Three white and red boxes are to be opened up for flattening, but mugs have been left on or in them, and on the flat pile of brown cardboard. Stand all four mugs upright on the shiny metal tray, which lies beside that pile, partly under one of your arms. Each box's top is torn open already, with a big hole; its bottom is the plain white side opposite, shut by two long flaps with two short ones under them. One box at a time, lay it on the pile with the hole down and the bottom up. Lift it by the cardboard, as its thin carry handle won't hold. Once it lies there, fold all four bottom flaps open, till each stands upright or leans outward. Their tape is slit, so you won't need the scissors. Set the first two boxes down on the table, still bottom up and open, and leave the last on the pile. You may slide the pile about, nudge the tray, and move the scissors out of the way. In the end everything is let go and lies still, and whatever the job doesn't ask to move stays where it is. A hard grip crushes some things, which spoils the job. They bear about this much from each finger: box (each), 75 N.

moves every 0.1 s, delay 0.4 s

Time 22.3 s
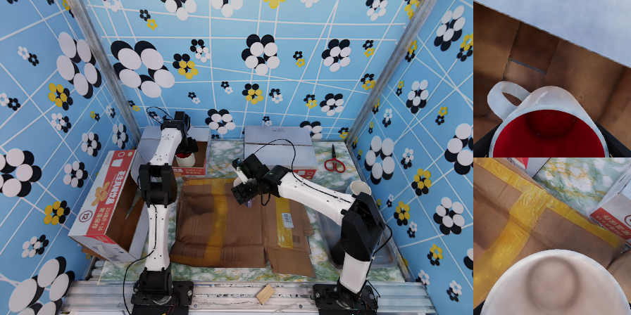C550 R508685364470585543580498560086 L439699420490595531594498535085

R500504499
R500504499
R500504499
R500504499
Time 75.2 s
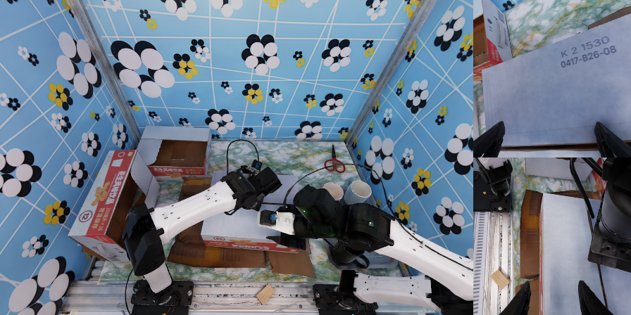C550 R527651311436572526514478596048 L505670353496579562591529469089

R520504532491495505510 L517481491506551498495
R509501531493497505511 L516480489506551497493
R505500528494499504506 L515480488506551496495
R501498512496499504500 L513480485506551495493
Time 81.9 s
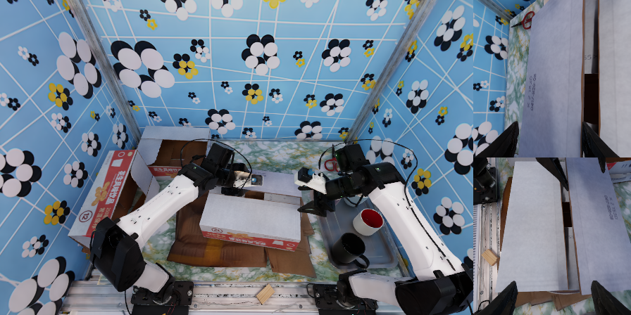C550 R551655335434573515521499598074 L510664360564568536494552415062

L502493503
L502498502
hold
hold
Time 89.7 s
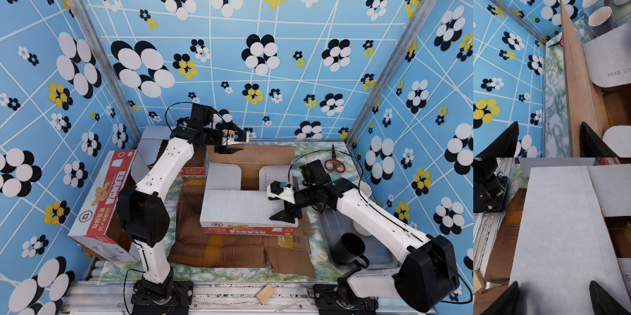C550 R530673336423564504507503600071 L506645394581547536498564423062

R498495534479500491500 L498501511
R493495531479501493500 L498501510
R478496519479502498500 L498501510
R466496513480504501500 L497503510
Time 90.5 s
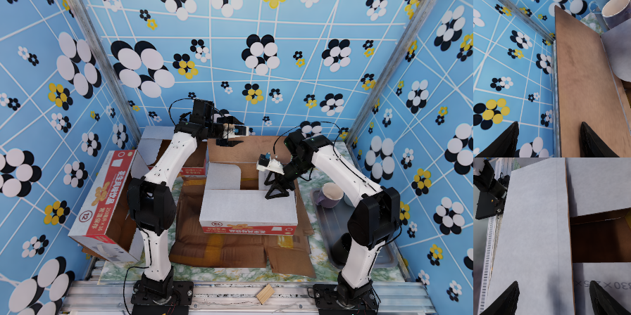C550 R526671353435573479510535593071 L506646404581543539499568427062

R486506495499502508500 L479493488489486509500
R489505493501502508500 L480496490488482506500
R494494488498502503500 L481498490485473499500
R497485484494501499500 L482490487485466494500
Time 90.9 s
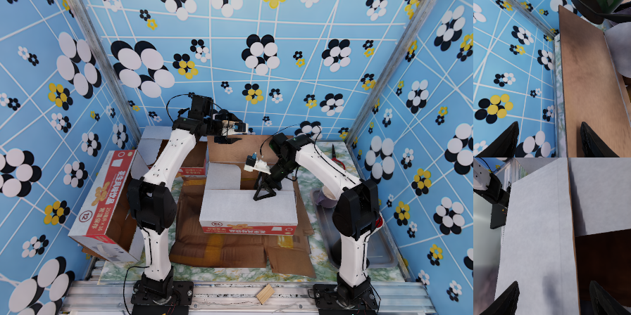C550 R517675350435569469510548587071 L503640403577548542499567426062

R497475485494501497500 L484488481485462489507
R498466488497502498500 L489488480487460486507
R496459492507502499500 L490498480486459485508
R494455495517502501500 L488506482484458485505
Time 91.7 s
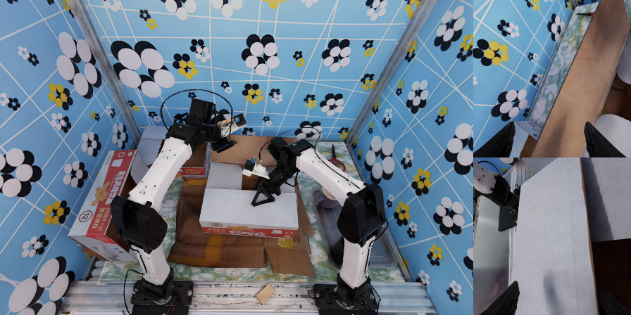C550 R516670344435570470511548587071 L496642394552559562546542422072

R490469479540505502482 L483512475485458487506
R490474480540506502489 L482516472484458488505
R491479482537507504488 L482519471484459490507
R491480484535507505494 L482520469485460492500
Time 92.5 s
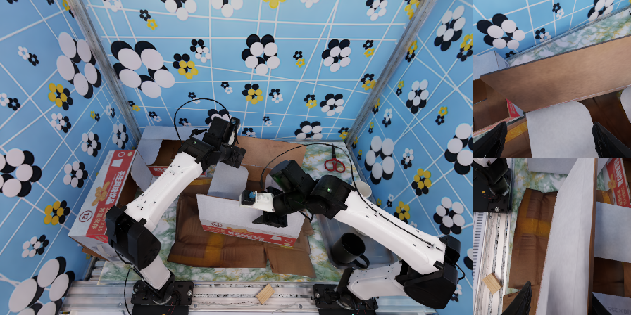C550 R514655319439577519504478598042 L494651380520572567594505467088

R491491505502502505500 L501528480499484515500
R492491505501502506500 L504529482502490521500
R491491505501502506500 L507529483502495520500
R492491505501502505500 L507529483500498518500
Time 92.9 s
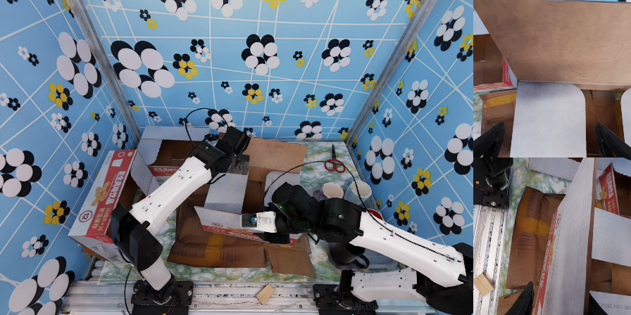C550 R514656313439575526501468595041 L496658372505578562600501491090

R493492504501502504500 L498520488500498514500
R494493503501502504500 L490511493501497511500
R495494503500501503500 L486505496501496508500
R497495502 L486504496501496508500
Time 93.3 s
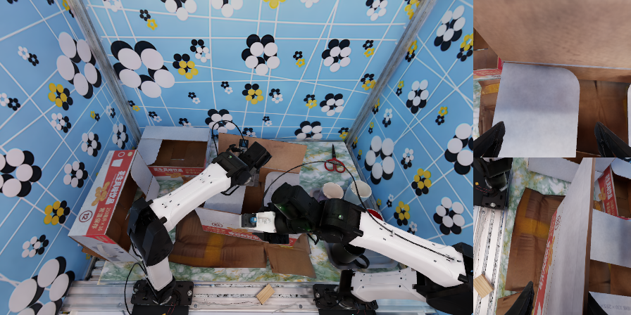C550 R513655314437573526502467595041 L503666367493579561599514493090

R498496501 L486504496501497507500
R499497500 L487504496501497507500
R500497500 L488504497501498506500
R500497500 L492501498501498504500
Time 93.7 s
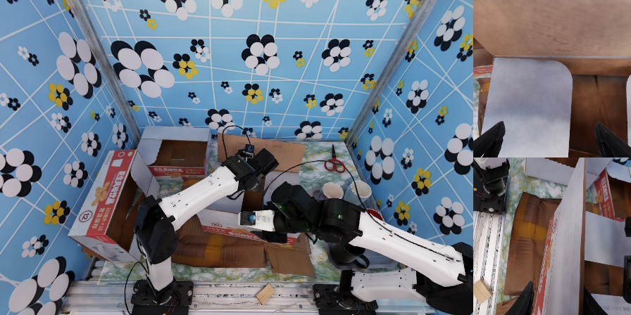C550 R512654314436572527504467594041 L504668366491579561598517493090

R500497500 L496499498
R500497500 L499497499
R501498500 L501498499
L501498499
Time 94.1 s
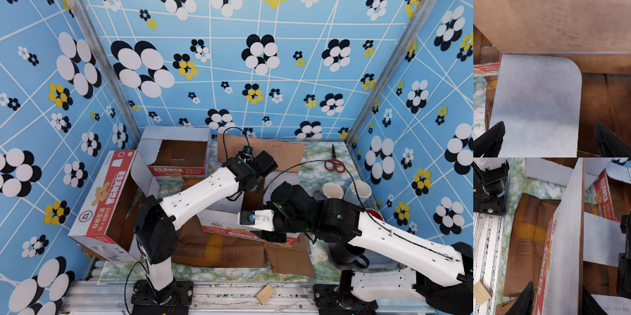C550 R512654315436572527504467594041 L501670365485578561597523495090

L501498500
hold
hold
hold
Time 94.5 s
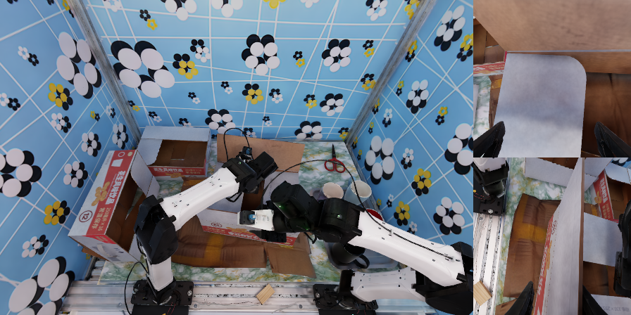C550 R512654315436572527504467594041 L500670365484577561597524496090

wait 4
R500499499502505502500
R500499497504509504500
R501501493505513505500
R502504490505515505500
R502507488504511504500
R501510487503506502500
R501508494502504501500
R500505500501504501500
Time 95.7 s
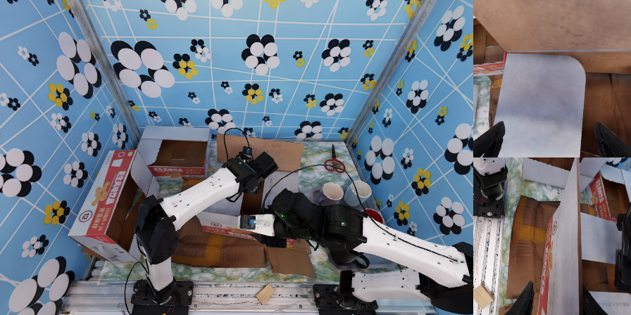C550 R512653310436569534510465593041 L500670365484577561597524496090

R500504503501504501500
R500504503501503501500
R500504502
R500504501
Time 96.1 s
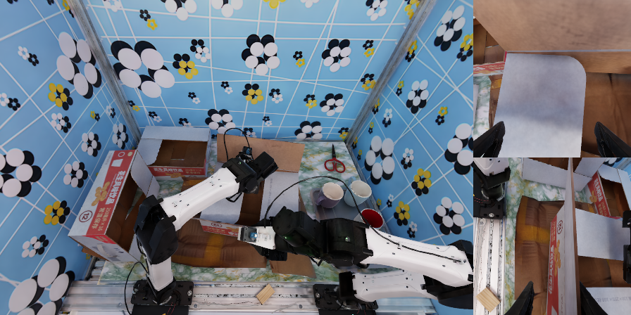C550 R512655306436568537513463592041 L500669365484577561597524496090

R500504501
R500502501
R500502501
R500502500
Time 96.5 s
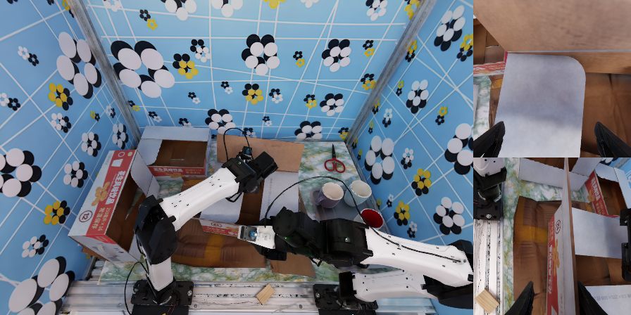C550 R512655307436567538515463592041 L500669365484577561597524496090

R501502500
R501502500
R501502500
R501502500
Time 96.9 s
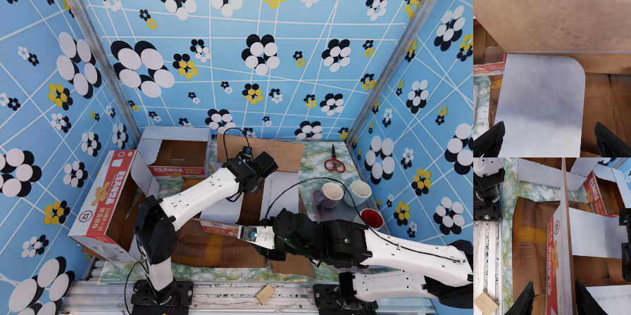C550 R512655307436566539517462591041 L501669365484577561597523496090

R501502500
R501502500
R501502500
R506494499499503497500 L502503499502502505500
R510487498498507495500 L503506498503504509500
R514473497498511495500 L506511496505507515500
R514461498499514497500 L506517496506508520500
R520462506499518499505 L503526498505507518500
R526469514499523500505 L499533501503505514500
R541480526498531500513 L492539505501503509500
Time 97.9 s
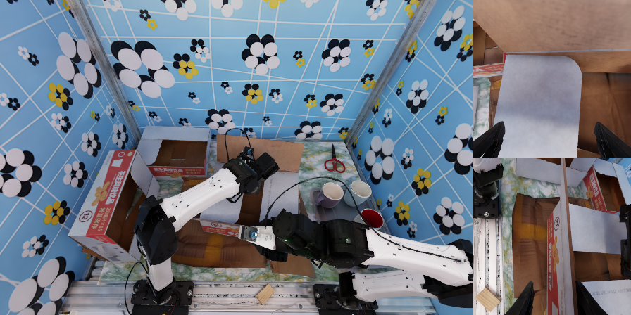C550 R514653306440569541519463591040 L502668364484576563596526493090

R552484534497537500510 L489539508502501505500
R557486540497541501516 L478523507500501505500
R558485544497543502511 L467505506500500506500
R548489547497543503516 L469481501499500505500
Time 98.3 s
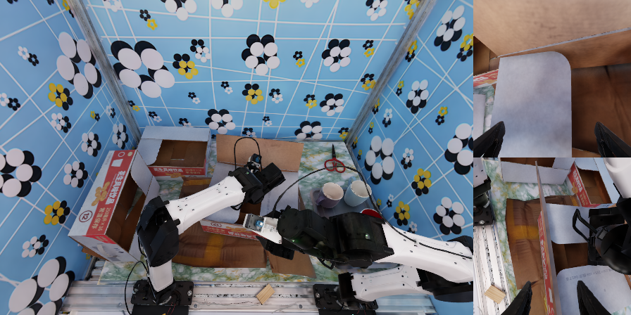C550 R519642308447569550536464586049 L504675362482572567592536486090

R538494549498542504510 L475470495498499504500
R526505553498542504514 L486468495497502496500
R519511555498542504509 L491467497497503489500
R511517554499542505512 L487466499496505481486
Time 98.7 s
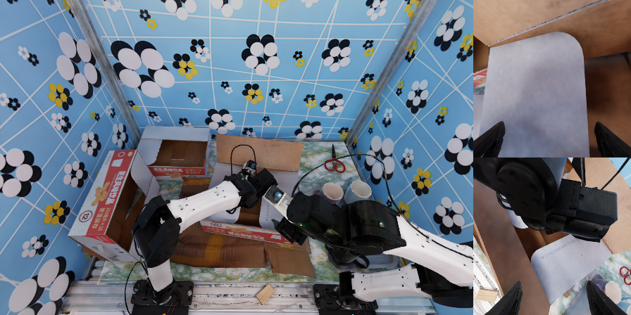C550 R533639319467570563564468569067 L498679363479572566591539486090

R506520552500541505508 L485463500496506475486
R494530543501538506506 L479467502497507473479
R484537538502536506500 L476472503497508473486
R476543530502532504500 L475483504498509473480
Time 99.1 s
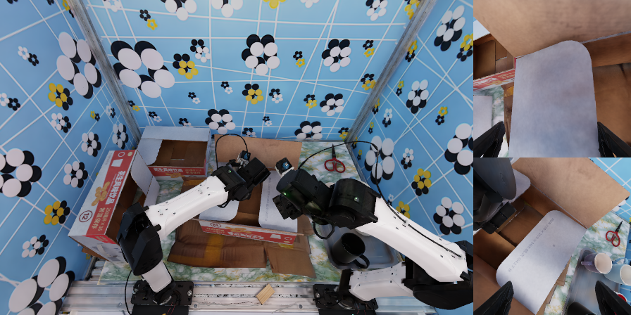C550 R541643339499573568590472532086 L494665363490573567595528485085

R472545526502529503500 L475492505498510472487
R476535520502520501500 L475502506498510474485
R482524515501512498500 L475507507499509475491
R491507509502506498500 L477513507499505483492
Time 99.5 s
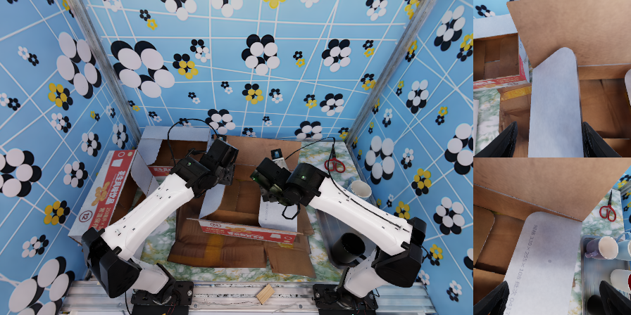C550 R537656350519576563596473503092 L484652364510572568599502484061

R497497505503503498500 L478517507498500490500
R502494502503501498500 L490513505498501495500
R502493501502501497500 L498510505499502497500
R502493501502500497500 L503508503500503498500
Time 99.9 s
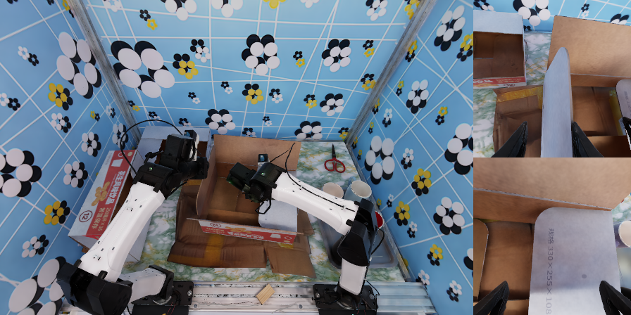C550 R528671357530577556595474485092 L468650366528567569596474486042

R502493501502500497500 L503508503
R502496501502500497500 L502508504
R502498501 L502507504
L501506504
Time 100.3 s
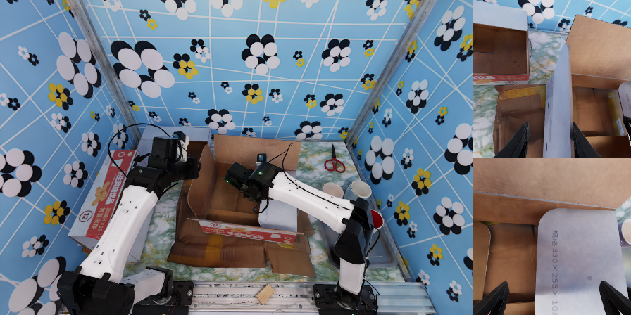C550 R528670357530577556595475483092 L465652367530567568595470487041

L501505503
L501504502
L500503502
L500502501
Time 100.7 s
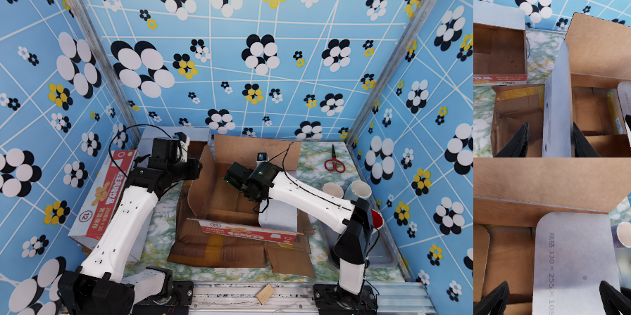C550 R529669357532575558595473483092 L465653367532566568594470486041

L500502501
hold
hold
hold
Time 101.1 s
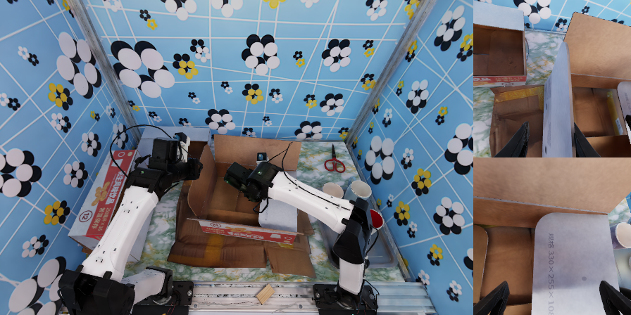C550 R529669357532575558595472483092 L465653367532566568594470485041

hold
R503502498497501494500 L498502501497502498500
R507504497494501488500 L496503503495505495500
R508507498492501483500 L491504506494505494500
R510510497491502480500 L490501506494505494500
R508512498494501486500 L492488499496503496500
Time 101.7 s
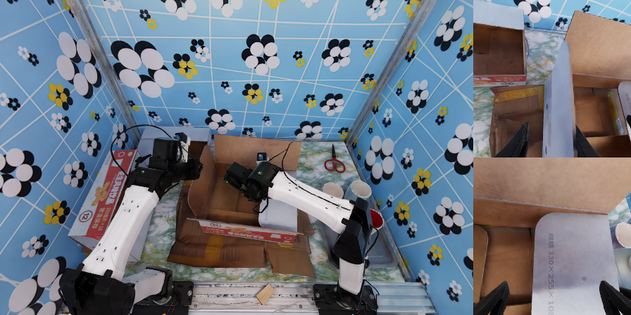C550 R529669357533575557594472483092 L465654368532567567594469485041

R507514500497501492500 L494479491496501499500
R510518500500500497500 L496466483496501500500
R511523501502499501500 L496460479495501500500
R522510497501499500500 L497463478498504500500
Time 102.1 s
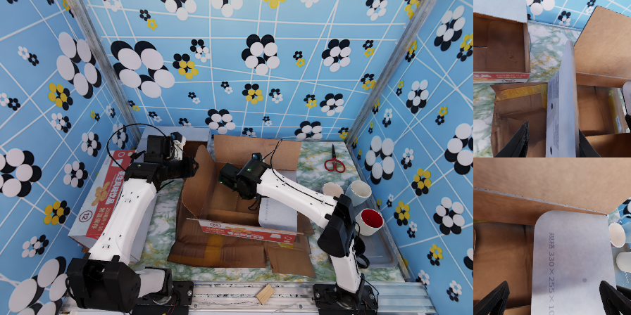C550 R529673358544573552589457484092 L460657371536570562592463487041

R530487495501499501500 L499470477500507501500
R528461495501500501500 L506481467505517503500
R526451493500500499500 L511483458510526505500
R516450496501499505500 L515484441516534506505
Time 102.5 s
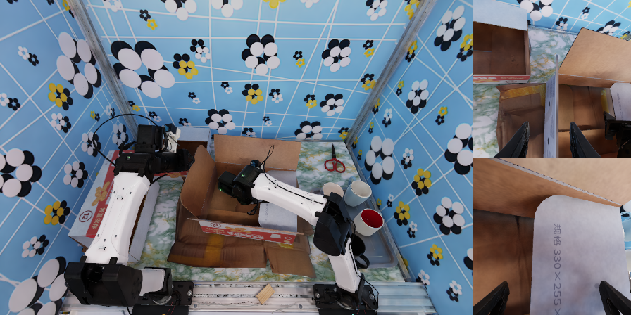C550 R532682357549572550586451486092 L459643368536568563592464486041

R511452498504497512500 L518488428517540507505
R515450499507497521484 L520494424517542508505
R517447499508496528484 L521496425516543508500
R525452497509496530478 L521500431516542508500
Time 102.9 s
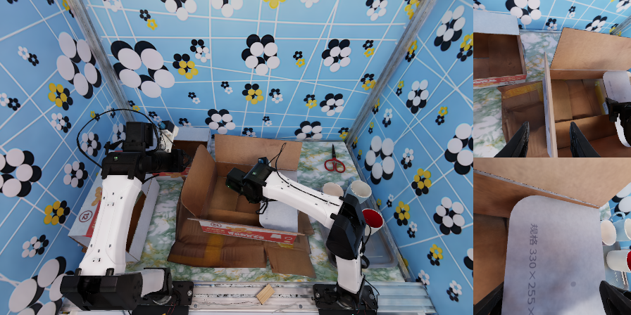C550 R536672356546572551588455485092 L459638360545565562589470467042

R528460496508495530486 L521502435516542507500
R530472495508494530479 L522504443516541507506
R530478496509493530486 L523504449516540507506
R529487495509492529485 L524504459517538507506
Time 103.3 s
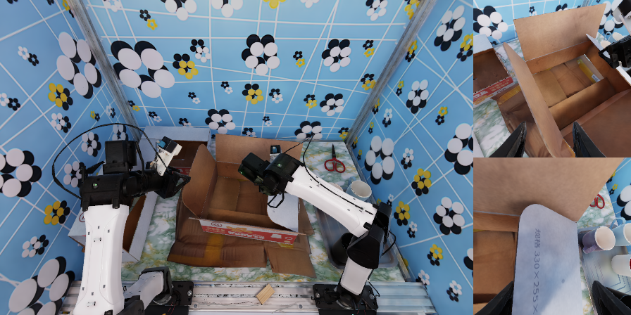C550 R542655357528575560596479482071 L462635340560559554573488432046

R527491494510491528491 L523504467519537508500
R519497489508495520493 L524506472518536507500
R513500484506499512500 L525509474516536507500
R500498472507504504500 L524510476513533506505
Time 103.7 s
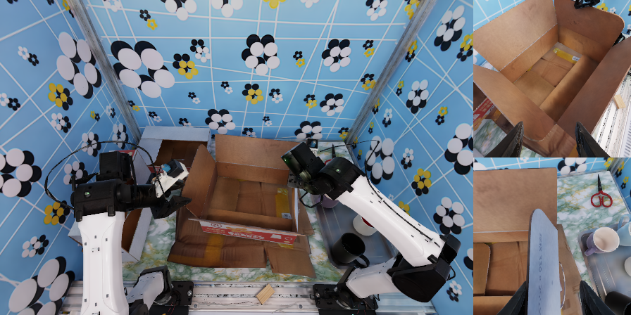C550 R558648354509575566598506479047 L466636328571558540544508411053

R498499461507509499500 L522510479510530506505
R493496453509510498500 L517509483505522504500
R499494452510512497500 L512508486500515503500
R495497463506506499500 L506506489498508502500
